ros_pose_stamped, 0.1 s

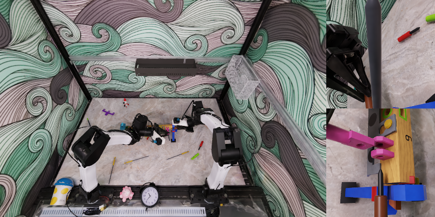R 367 -163 119, 13 65 -75, 97 5 22, 10. L 311 -87 141, 8 -96 -28, -51 20 -83, 9. Camera -134 -53 896, 65 -1 -76, 0 -100 1
right_pose: {position: {x: 0.3669, y: -0.1626, z: 0.1192}, orientation: {x: -0.616, y: -0.705, z: -0.306, w: 0.175}}
right_gripper: {position: 0.0098}
left_pose: {position: {x: 0.3115, y: -0.0868, z: 0.1411}, orientation: {x: 0.236, y: -0.764, z: 0.586, w: 0.130}}
left_gripper: {position: 0.0094}

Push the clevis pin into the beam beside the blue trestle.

right_pose: {position: {x: 0.3668, y: -0.1626, z: 0.1193}, orientation: {x: -0.616, y: -0.705, z: -0.306, w: 0.174}}
right_gripper: {position: 0.0000}
left_pose: {position: {x: 0.3141, y: -0.0871, z: 0.1405}, orientation: {x: 0.233, y: -0.764, z: 0.588, w: 0.129}}
left_gripper: {position: 0.0000}
